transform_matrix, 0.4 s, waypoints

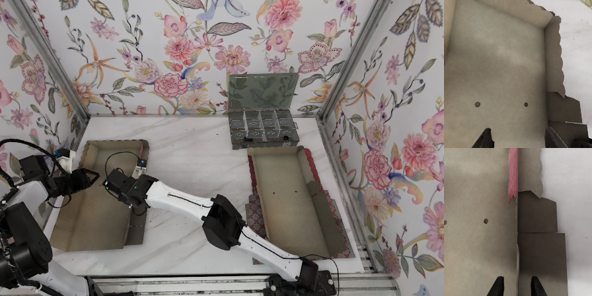R 353 225 64, 51 27 -82, -6 -93 -35, 25. L 399 369 111, 61 -40 -69, -2 -87 49, 46. Camera -108 -28 900, 60 -8 -79, -11 -99 2
right matrix: 0.858 -0.064 0.510 0.353 -0.233 -0.933 0.275 0.225 0.458 -0.354 -0.815 0.064; gripper: 0.025
left matrix: 0.796 -0.022 0.605 0.399 0.280 -0.873 -0.400 0.369 0.537 0.487 -0.688 0.111; gripper: 0.046

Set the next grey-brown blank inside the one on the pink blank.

right matrix: 0.858 -0.064 0.510 0.353 -0.233 -0.933 0.276 0.225 0.458 -0.355 -0.815 0.065; gripper: 0.014
left matrix: 0.796 -0.021 0.605 0.399 0.281 -0.872 -0.400 0.369 0.536 0.488 -0.689 0.111; gripper: 0.045
